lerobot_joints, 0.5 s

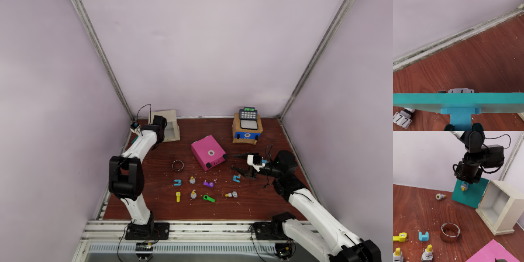R joints 17 50 31 15 -60 -20, 215 -94 274, 26 96 -4, 93 -24 28, 47. L joints -7 103 84 -50 -46 -61, 409 377 163, 33 68 -66, 89 -45 -2, 15. Camera -112 59 873, 64 1 -77, 0 -100 -2
{"right_j1.pos": 17.3, "right_j2.pos": 50.1, "right_j3.pos": 31.1, "right_j4.pos": 15.3, "right_j5.pos": -59.8, "right_j6.pos": -20.0, "right_grip.pos": 49, "left_j1.pos": -6.8, "left_j2.pos": 102.8, "left_j3.pos": 84.1, "left_j4.pos": -50.2, "left_j5.pos": -45.6, "left_j6.pos": -60.8, "left_grip.pos": 16}

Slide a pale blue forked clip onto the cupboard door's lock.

{"right_j1.pos": 17.3, "right_j2.pos": 50.1, "right_j3.pos": 31.1, "right_j4.pos": 15.3, "right_j5.pos": -59.8, "right_j6.pos": -20.0, "right_grip.pos": 49, "left_j1.pos": -6.5, "left_j2.pos": 103.8, "left_j3.pos": 84.7, "left_j4.pos": -50.4, "left_j5.pos": -45.1, "left_j6.pos": -61.2, "left_grip.pos": 0}
